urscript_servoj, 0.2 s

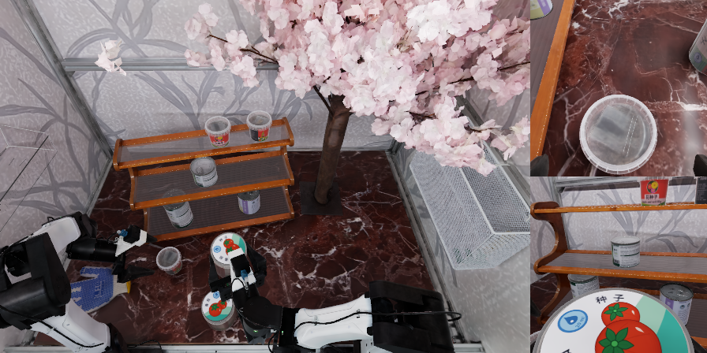R joints 82 86 32 56 58 0, 193 25 227, 92 39 2, 39 -92 -5, 84. L joints 24 97 55 -68 54 115, 252 266 96, 13 -83 -55, -99 -16 0, 93. Camera -112 -58 887, 63 0 -77, -1 -100 0
servoj([1.4272, 1.4951, 0.5536, 0.9818, 1.0183, 0.0055]) # right
rq_move(24) # right
servoj([0.4214, 1.6979, 0.9543, -1.1790, 0.9453, 2.0004]) # left
rq_move(1) # left

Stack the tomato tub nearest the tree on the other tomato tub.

servoj([1.5594, 1.6117, 0.5728, 1.0063, 1.1675, 0.0148]) # right
rq_move(39) # right
